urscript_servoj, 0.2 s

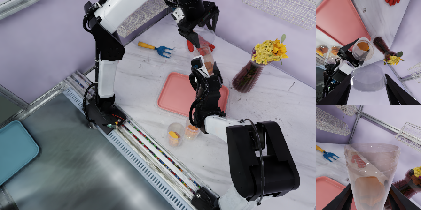R joints 51 107 49 54 20 -29, 366 56 181, 86 51 -6, 47 -73 50, 64. L joints -25 110 137 -91 15 -110, 347 92 320, 27 -40 -87, 94 -9 33, 66. Camera -89 -114 716, 33 33 -88, 68 -73 -2
servoj([0.8849, 1.8660, 0.8553, 0.9476, 0.3418, -0.5025]) # right
rq_move(81) # right
servoj([-0.4380, 1.9179, 2.3923, -1.5959, 0.2595, -1.9165]) # left
rq_move(75) # left

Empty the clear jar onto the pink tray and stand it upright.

servoj([0.8779, 1.8553, 0.8536, 1.0215, 0.3263, -0.4929]) # right
rq_move(120) # right
servoj([-0.4290, 1.9288, 2.3849, -1.6275, 0.2512, -1.9313]) # left
rq_move(118) # left
